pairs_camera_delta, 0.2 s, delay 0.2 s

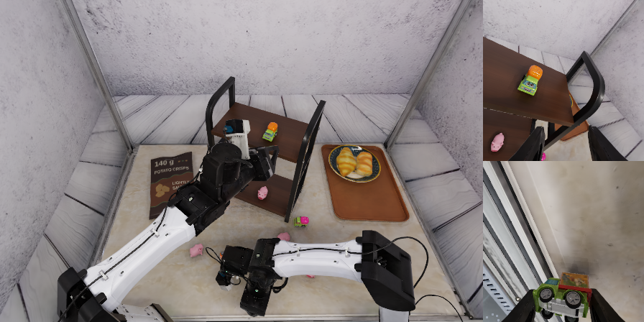R 38 399 782, -7 79 61, 32 -56 76, 50. L 63 -25 694, 61 -48 63, 71 -4 -71, 42. Camera 893, 0 -67 -74

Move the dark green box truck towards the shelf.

R: position x=-12 y=-89 z=-17 rotation rx=-0.8 ry=-10.1 rz=+21.9 grip=-11 | L: position x=+15 y=+44 z=-50 rotation rx=-21.2 ry=+21.8 rz=-9.6 grip=+5
